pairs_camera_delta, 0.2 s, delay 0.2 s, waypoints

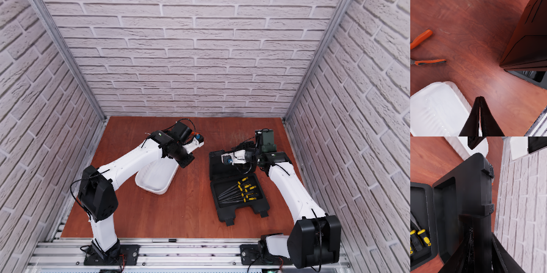R 130 70 838, -51 -3 86, -12 -99 -10, 29. L -72 108 870, 31 38 87, 61 62 -49, 0. Camera 901, 2 -62 -79

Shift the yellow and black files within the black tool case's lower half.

R: position x=+1 y=+1 z=-5 rotation rx=-7.1 ry=+0.9 rz=-0.9 grip=-1 | L: position x=+0 y=+0 z=+0 rotation rx=+0.0 ry=-0.4 rz=+0.1
